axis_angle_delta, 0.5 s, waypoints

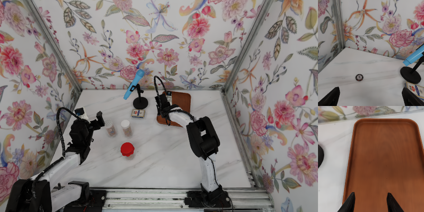R 498 -113 95, 69 -10 -71, -15 -99 -2, 48. L 368 311 204, 98 13 -17, 16 -98 14, 93. Camera -130 -66 898, 63 1 -78, 1 -100 -1

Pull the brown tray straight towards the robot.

right position: 1.4 4.3 -1.3; rotation: 0.01 0.99 -0.15 10.8; gripper: 3.7
